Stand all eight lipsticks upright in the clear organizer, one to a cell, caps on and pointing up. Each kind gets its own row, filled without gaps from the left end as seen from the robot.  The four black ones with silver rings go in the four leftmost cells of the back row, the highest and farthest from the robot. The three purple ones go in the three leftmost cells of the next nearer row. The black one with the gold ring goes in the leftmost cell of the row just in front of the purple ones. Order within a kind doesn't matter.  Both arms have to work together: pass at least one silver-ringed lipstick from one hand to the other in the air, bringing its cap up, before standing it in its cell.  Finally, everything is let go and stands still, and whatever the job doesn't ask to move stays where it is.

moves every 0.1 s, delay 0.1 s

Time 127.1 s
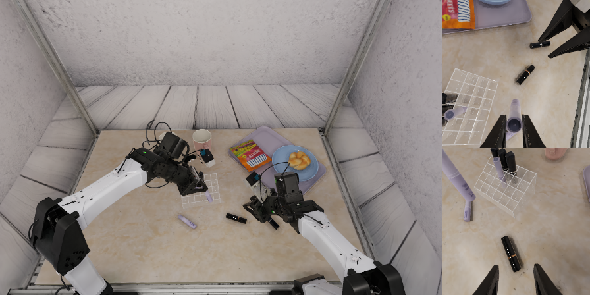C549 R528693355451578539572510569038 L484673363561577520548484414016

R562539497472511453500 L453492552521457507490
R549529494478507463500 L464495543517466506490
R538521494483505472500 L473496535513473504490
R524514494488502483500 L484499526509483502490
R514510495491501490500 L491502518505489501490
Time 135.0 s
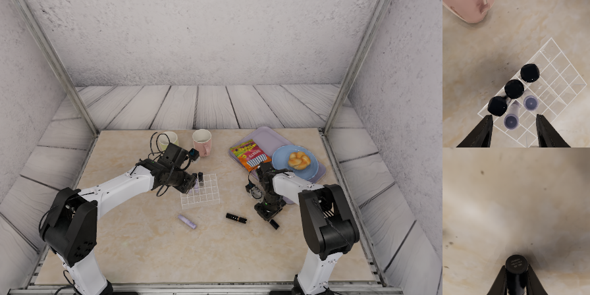C549 R544718354501600498579501561019 L471694380528585544581504441046

R488468498504505505490 L501455475512513502500
R478470491495510507490 L502457460513520507500
R457470484480519511490 L502460443514527513500
R440467477469526516490 L499462434514531518500
R427464469458533519490 L497463430515534521500
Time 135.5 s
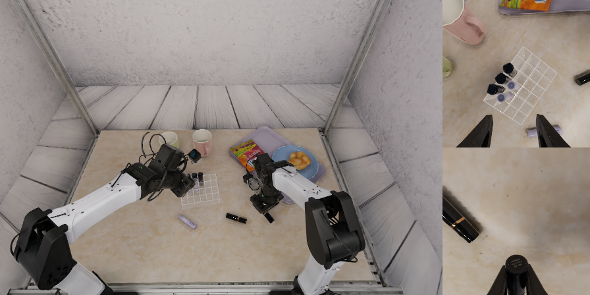C549 R533703356491600496586510551019 L474676366535579550565518426046

R422461460451538521490 L494464429516535523500
R419456455446541521490 L492467429516534524500
R417451454444542522490 L490470430515534525500
R415448457443542522490 L490472438514531523500
R414445461443542523490 L489470446514528521500
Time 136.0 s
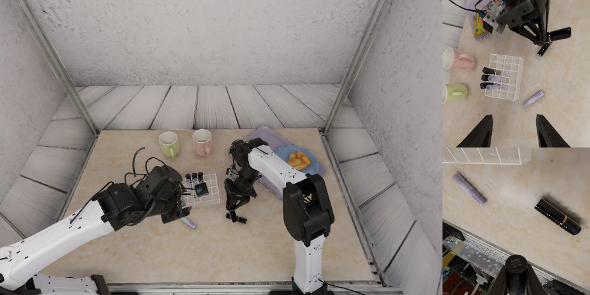C549 R502689347456580459588547495019 L476661338539578549520545413046

R419446469447540522490 L488478463512520516500
R423448477451537521490 L487487476509514512500
R441458486463529518490 L488498491506507508500
R456459494474521516490 L490502500504503505500
R474466502485513513490 L493501501503502502500
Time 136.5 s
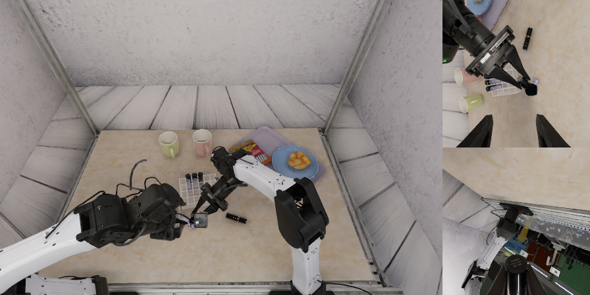C549 R477677337425545452566542437019 L475656328538579549497554416046

R485475504492507510490 L495500500502502501500
R493485502495503508490 L495500499
R497489499497501507490 L495500499
R499490497499500506490 L495500499
R499490497500500506490 L495500499
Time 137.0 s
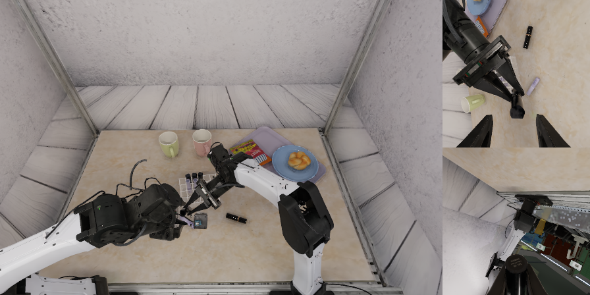C549 R473673339420538454559539429019 L475656328538579549495555416046

R500491498501500505490 L496501499
R500492499501499504490 L497501500
R500496500
hold
hold
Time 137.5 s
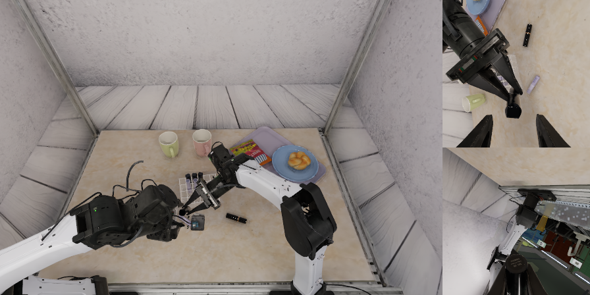C549 R473670338418535454557542430019 L473656328537578549494555417046

L502499500
L502499500
L502499500
hold
hold
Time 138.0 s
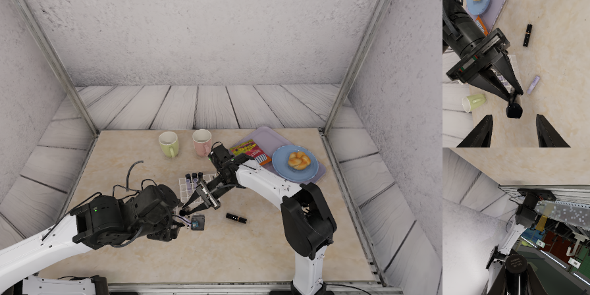C549 R473670338418535454558543430019 L473656328538578550494556417046

hold
R500502501
R500503501
R499503501
R499503501 L501506505500500500495
R500503501 L502511510500500500495
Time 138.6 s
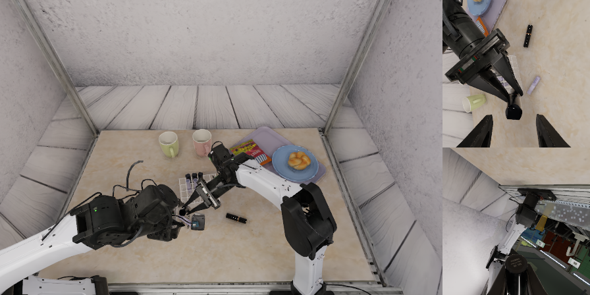C549 R473670338418535454558543431019 L474656328538578550494556417045

R500503501 L503516513500500500494
R500502500 L504516513500501500494
L506510509500502499494
L506506505500502499494
L505502503500502499494
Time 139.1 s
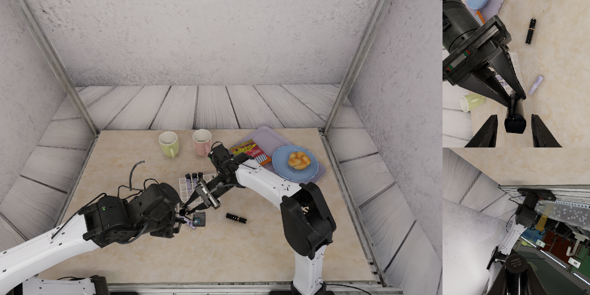C549 R473670338418535454558543430019 L473661332537577551496556417034

L504503501499502500494
L503503501499502501494
L502504500499502501494
L502503500499501501494
L501502501500501501494
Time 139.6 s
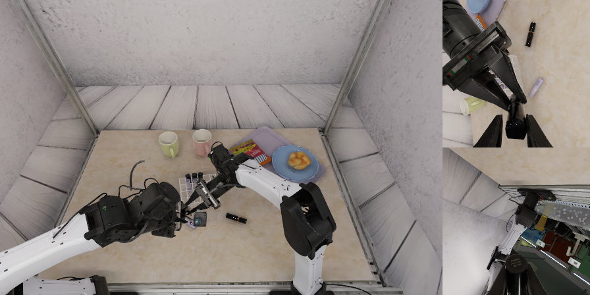C549 R473670338418535454558543430019 L474661332538578550495556417023

L500501501500500501494
L500500501500500500494
L500500501500499500495
L500500501500499500495
R502500501500500500528 L500500501500499500490
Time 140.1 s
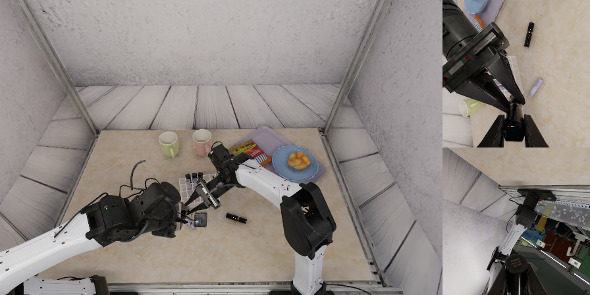C549 R473670338418535454558543430019 L475662332538578549494555417020

R503499502500500500528
R512495506500500500520 L496501503
R519492510 L492500504498498499490
R521490511 L484503512494497498490
R518491507 L478506516491497497490
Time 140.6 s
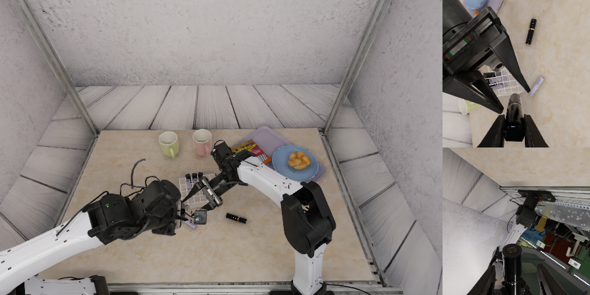C549 R477669342418536456557544430045 L472663335536579550498554416020

R512494499 L475510525487497497490
R508495497 L477513529485499496490
R505496497 L484516538482500496490
R502496498 L491512544482502494490
R501496499 L500507553483502493490
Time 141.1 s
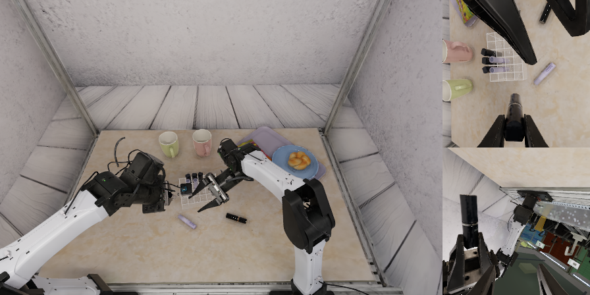C549 R480668342419536454558543431045 L460669354532586540512538408020

R501496500 L505507558484502492490
R501496500 L511506557484502492490
R501496500 L513507554485502493490
R501496500 L513506535487503495490
R500497499 L512505518488504496490
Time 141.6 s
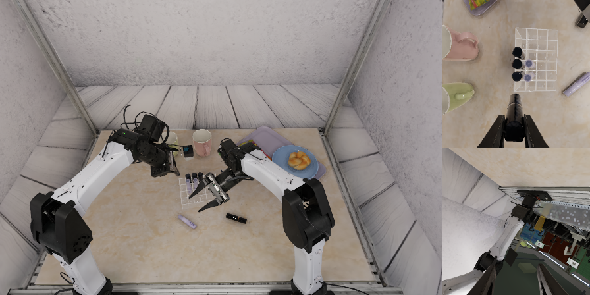C549 R480668342419536454558543431045 L462673384536589528519522404020

R500498499 L508505498489504497490
L506505490491504498490
L503504486493503498490
L503502488494503498490
L503501489495503498490
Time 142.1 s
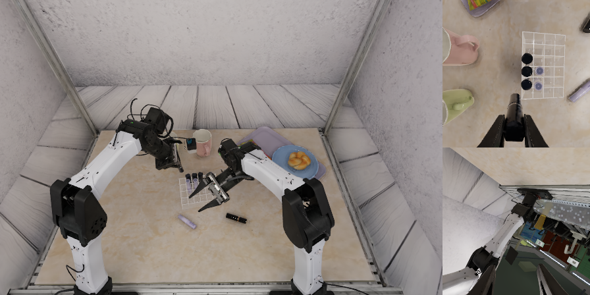C549 R480667342419535454558543431045 L463675386537590523518517403020

L503501490495503499490
L503501490495502499490
L503501490495502499490
L503500492497502499490
L503499495
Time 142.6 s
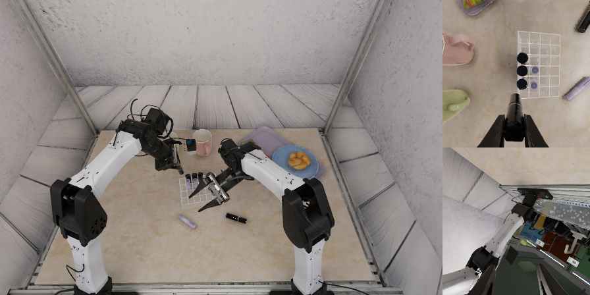C549 R480667342418535454558543431045 L463676384538591519517513402020

L502499498
L502499499
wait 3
L499502500499500500490
L498505499
L499513499496500501490
L499521499494500502490
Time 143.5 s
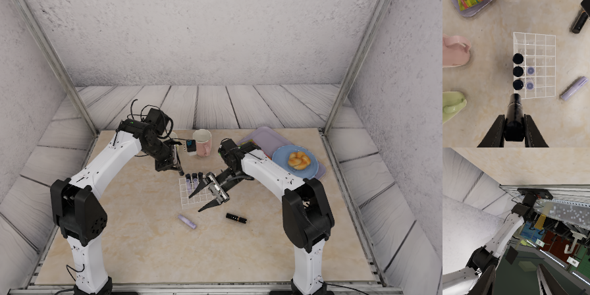C549 R480667342418535454558543431045 L464676384538591517516512402020

L499527500493500503490
L499528500493500503490
L499521499494500502490
L499515499496500502490
L498510499497499501490
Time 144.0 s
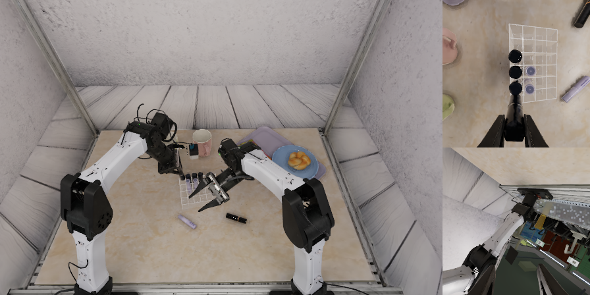C549 R480667342418535454558543431045 L464684384536593511516505401020

L498506498
L498504498
L498504498
L498504498
L498504498
L498504498
L498504498
L499503498
L499502499
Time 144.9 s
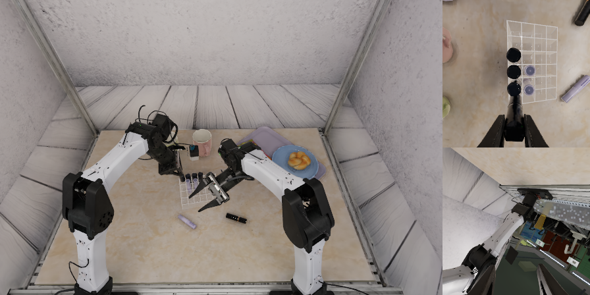C549 R480667342418535454558543431045 L464685384536593510516504401020

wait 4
L499501501502506501490
L499503501504511502490
L499505501503511502490
L499507501502508502490
L500509501500505502490
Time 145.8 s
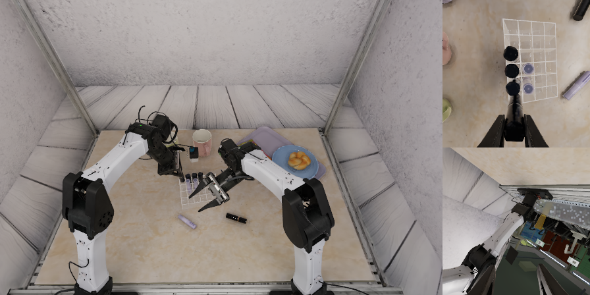C549 R480667342418535454558543431045 L463686384535593509509506401020

L500509501500504501490
L500509502499503501490
L501509503500503501490
L501509504499502501490
L501509504499501501490
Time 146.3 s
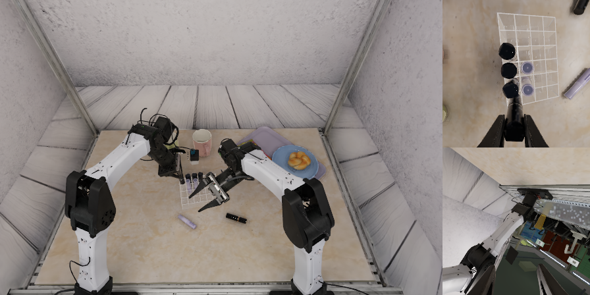C549 R480667342418535454558543431045 L463690384534594506508503400020

L501507503499500501490
L501506504499498500490
L501505504499497500490
L501505504499496500490
L501507504499495500490
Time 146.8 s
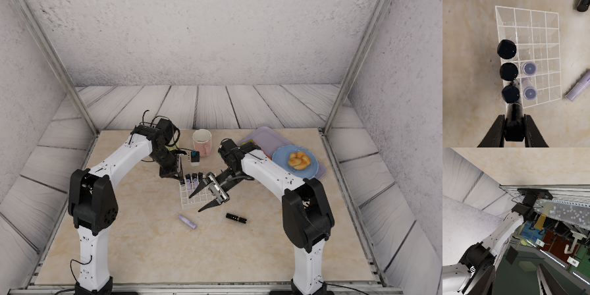C549 R480667342418535454558543431045 L463692384533594504510501401020

L501509504498495500490
L501509504498495500490
L501510504498496501490
L501510504498497501490
L501509503
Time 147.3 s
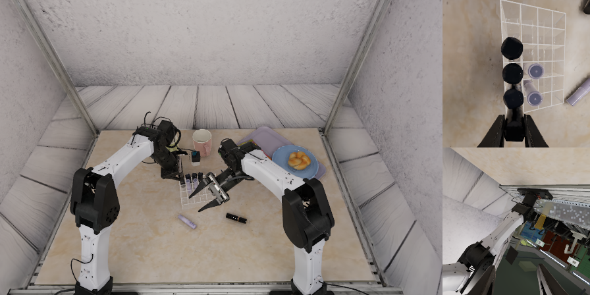C549 R480667342418535454558543431045 L464695384533594503515498401020

L501506503
L501503503
L500502503
L500501502
L500502502
L500502502
L500502502
L500501502
L500501502
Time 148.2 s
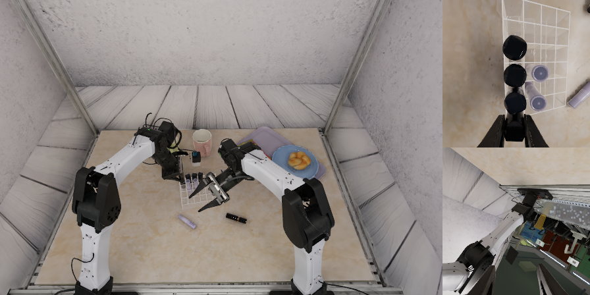C549 R480667342418535454558543431045 L464697385533594502516497401020

hold
L500499502
L500499501
L500499501
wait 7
R502503499503497499489 L500498500500500500528
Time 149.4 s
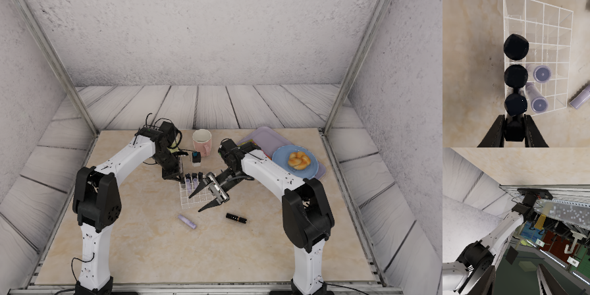C549 R480667342418535454558543431045 L464697385532595503516497401020

R504506497507494498489 L500497500500500500528
R508515494516485495494 L500486500503500499519
R511524492525478493500 L501474500506500497500
R512534490534469490500 L497462502508499496500
R514541486540462488500 L493451503510498496500
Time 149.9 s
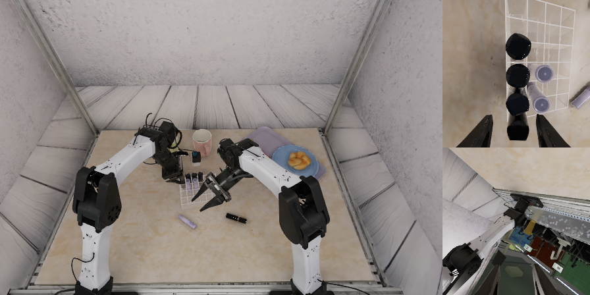C549 R483672342427547451569552449036 L463696386532595505516499401046

R509544489544458487500 L481445508510495496500
R507545494546456486500 L469444512508492497500
R502546504547456486500 L467454510505492498500
R496546513549456486500 L472465505503493499500
R488546523550456487500 L485477496500497499500
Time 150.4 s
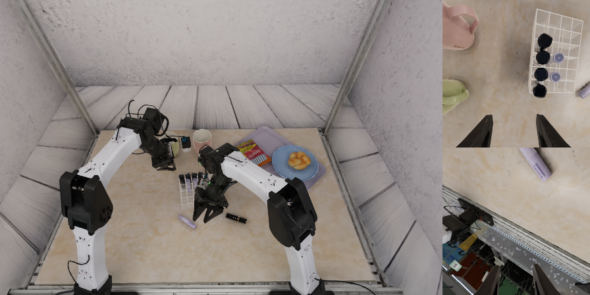C549 R483687336463582456585549519036 L454682393534592517526509404046

R481546530551456487500 L493482492
R477541536547461489500 L498484492
R475535540544465490500 L500485493
R479527537534474492500 L501485494
R483521532526481494500 L501485494
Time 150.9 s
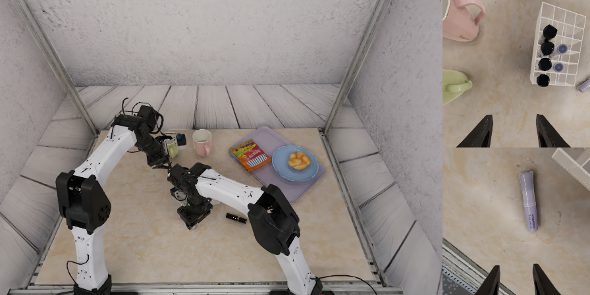C549 R476703342489599490566515573036 L452680392533593516527507404046

R489514525517488496500 L501486495
R492510518511493497500 L501489496
R494506513507496498500 L501492498
R494503509505497499500 L502497499
R494501507505497499500 L502501500
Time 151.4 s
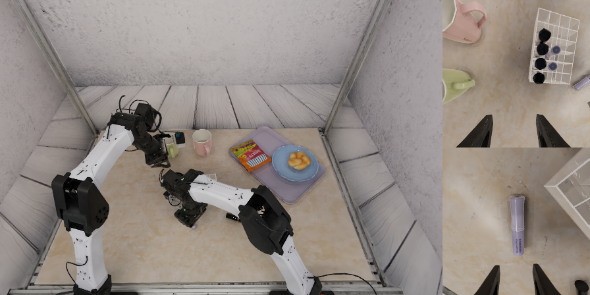C549 R475708346494600499560504580036 L452677391534592518527508404046

R493500506505498500500 L501502500
R493500506504498500500 L501502500
R493500505504498500500 L500502500
R495500504503498500500 L500502501
R497501502 L500502501
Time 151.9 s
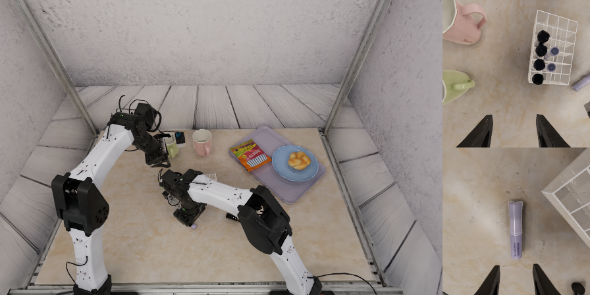C549 R473708347494600502559502581036 L453676391535592517527508404046

L500502500
L500502500
L500502501
L500502501
L500502500
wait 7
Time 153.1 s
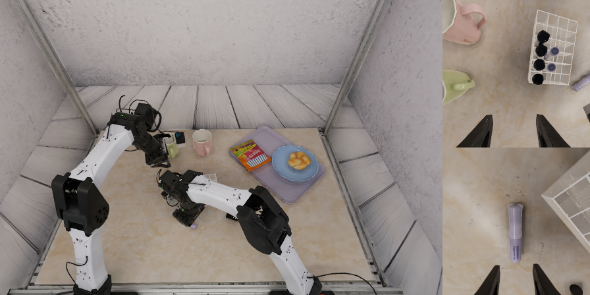C549 R473708347494600503559501581036 L453677391535592517527508404046

hold
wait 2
R500502500499500499500
R499506499499499498500
R500513499497499496500
R502520497496499495500
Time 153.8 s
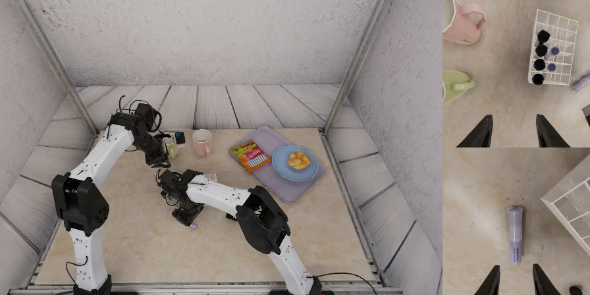C549 R472709348494600503558501581036 L453677391535592517527508404046

R503522497496499494500
R505522496496500494500
R504516497497500495500
R504512497497500496500
R503507498498500497500
